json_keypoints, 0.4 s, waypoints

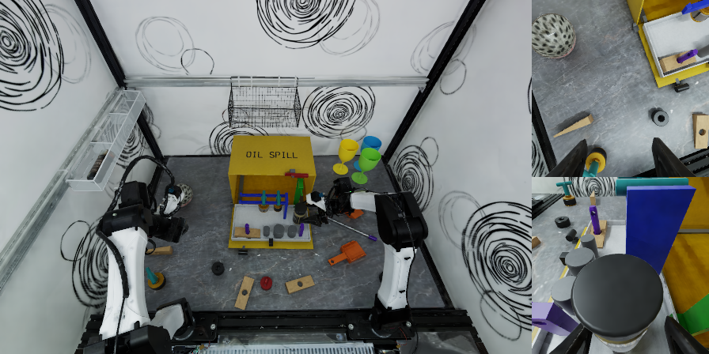R 382 -101 67, 2 92 -39, 100 -1 2, 68. L 239 328 231, 44 -17 -88, -34 -94 1, 59. Camera -119 63 901, 64 -2 -77, -1 -100 1
{"right": {"points": [379.3, -211.4, 113.6, 337.9, -100.4, 65.8, 425.6, -101.7, 67.4]}, "left": {"points": [186.6, 347.8, 336.3, 226.0, 290.2, 231.0, 252.9, 364.9, 230.1]}}

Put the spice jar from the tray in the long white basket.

{"right": {"points": [374.7, -201.7, 102.6, 332.9, -91.4, 53.3, 421.2, -93.3, 53.2]}, "left": {"points": [186.6, 347.8, 336.2, 225.9, 290.1, 230.8, 252.9, 364.9, 229.9]}}
